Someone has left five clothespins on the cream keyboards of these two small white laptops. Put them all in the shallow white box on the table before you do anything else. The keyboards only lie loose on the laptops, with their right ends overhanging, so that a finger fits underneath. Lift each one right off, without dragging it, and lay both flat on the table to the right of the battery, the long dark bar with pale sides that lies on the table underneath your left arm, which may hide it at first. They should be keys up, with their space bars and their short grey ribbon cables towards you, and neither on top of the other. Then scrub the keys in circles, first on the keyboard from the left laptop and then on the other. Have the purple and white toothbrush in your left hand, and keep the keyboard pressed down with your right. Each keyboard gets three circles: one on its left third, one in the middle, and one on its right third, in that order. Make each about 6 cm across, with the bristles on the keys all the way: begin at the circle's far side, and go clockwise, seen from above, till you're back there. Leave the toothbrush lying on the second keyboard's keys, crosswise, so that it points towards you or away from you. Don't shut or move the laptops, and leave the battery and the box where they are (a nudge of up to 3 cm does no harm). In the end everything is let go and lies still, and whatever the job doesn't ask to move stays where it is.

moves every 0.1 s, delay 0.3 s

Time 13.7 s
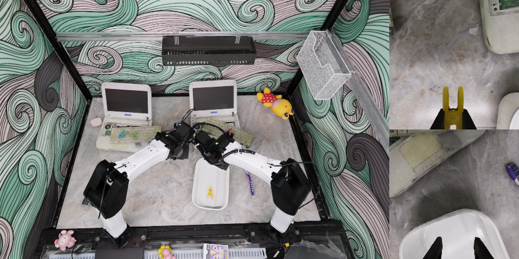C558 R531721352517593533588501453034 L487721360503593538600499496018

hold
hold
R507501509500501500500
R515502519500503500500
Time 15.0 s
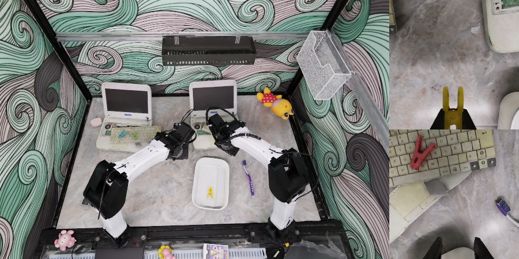C558 R544722369522593529581499442034 L487721359502593538600500496018

R503509533500518500500 L527501475500502501490
R503509532500520500500 L527501476
R504509530499521499500 L529500477500501501490
R506509527499521499500 L530501478500501501490
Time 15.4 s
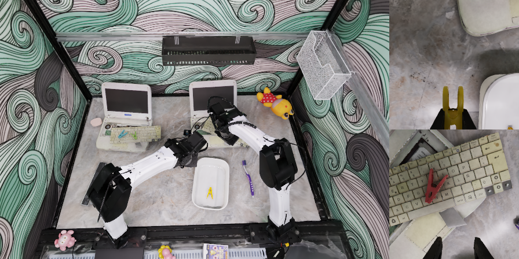C558 R545725383524593527573501432034 L498721351505592538599499490018

R507510524498520498500 L530504478499501501490
R508508509497515497500 L529507477499502502490
R508505498497509497500 L528508477499501503490
R508502489497505496500 L529509477499502503490
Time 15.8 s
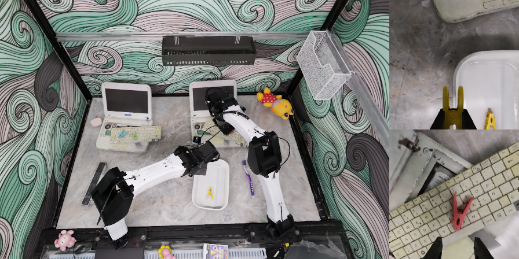C558 R544727397527593524560503420034 L507719343508592539599498486018

R506500492498504497500 L529510477499501503490
R505500495499503497500 L524520481499501503490
R504500496500502497500 L518530485499500503490
R503499498 L511540493499499503490
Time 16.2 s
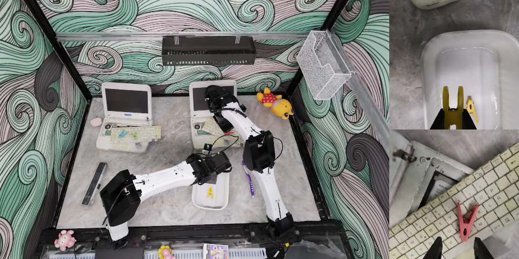C558 R545729399529594519553501415034 L517720334509592538598498482018

R502500499 L506546498
L502550500
L502550500
L504536501
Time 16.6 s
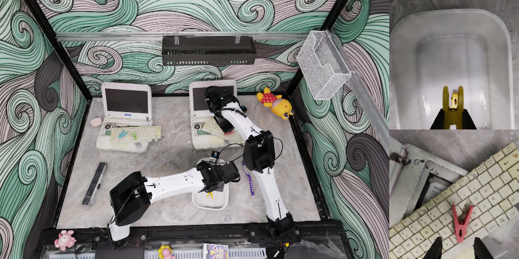C558 R546729398531593518551500414034 L523726330509592537598498481018

R499497501 L505523502
R499497501 L504513501501501500517
R499497501 L502511501501501501517
R499497501 L500512499500501502514
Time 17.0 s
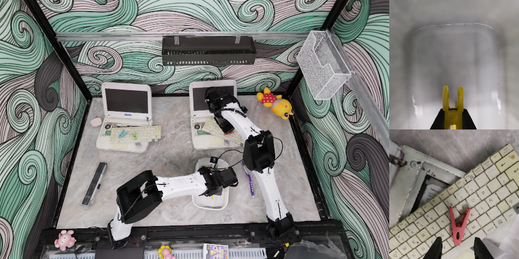C558 R547730398532593518551499414034 L523737329507593537598499482018

R499497501 L498512499500501503500
R499497501 L498512498500501503500
R499497501 L497510498500501503500
R499497501 L498494498
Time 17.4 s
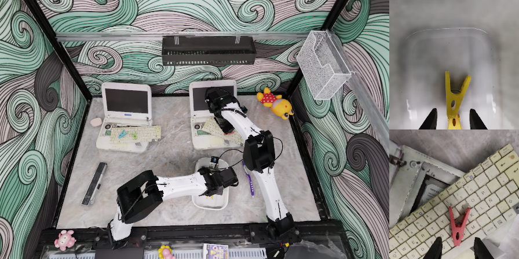C558 R547730398532593518551499414034 L524737330509592538598497482034

R499497501 L500477500
R499497501 L500467500
R500497501 L502459501
R500497501 L503457501
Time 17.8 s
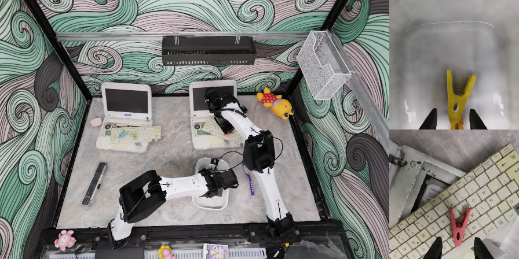C558 R546730398532593518551499414034 L523740329507592537598500481034

R499497500 L501462501
R499497500 L501464500
R499498500 L500467500
R500499500 L501467501
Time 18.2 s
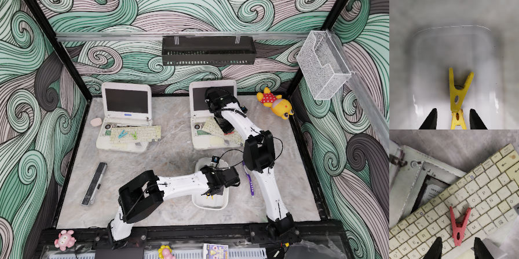C558 R546730398532593518551499414034 L523734330505593537598502482034

L502467501501500497500
L503467501501500496500
L503467501501500496500
L502468501501500496500
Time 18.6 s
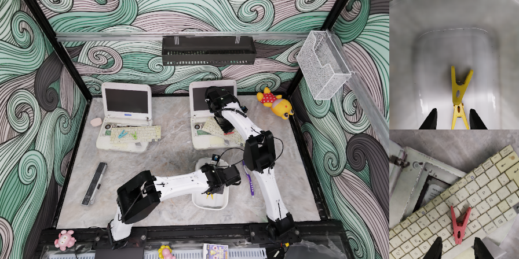C558 R546729398532593519551500414034 L523731329504593536598503482034

L502470501501500496500
L502473500501500496500
L501475500501500496500
L502476501502500496500
